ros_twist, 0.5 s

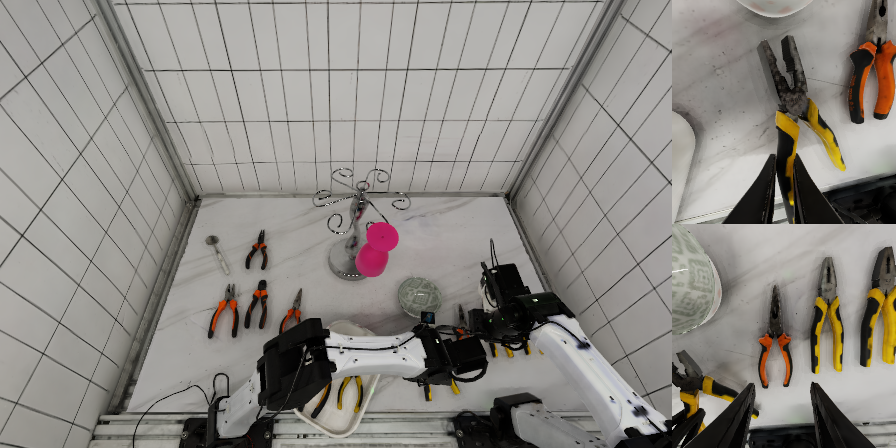R 195 -288 101, 26 -3 -97, -9 -100 0, 53. L 128 -146 52, 27 -16 -95, -17 -98 12, 15. Camera -132 57 884, 65 0 -76, -1 -100 -1

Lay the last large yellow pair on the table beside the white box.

right_twist: {linear: {x: 0.000, y: 0.000, z: 0.000}, angular: {x: 0.00, y: 0.00, z: 0.00}}
right_gripper: {position: 0.053}
left_twist: {linear: {x: 0.005, y: -0.006, z: -0.012}, angular: {x: 0.01, y: 0.09, z: 0.01}}
left_gripper: {position: 0.000}
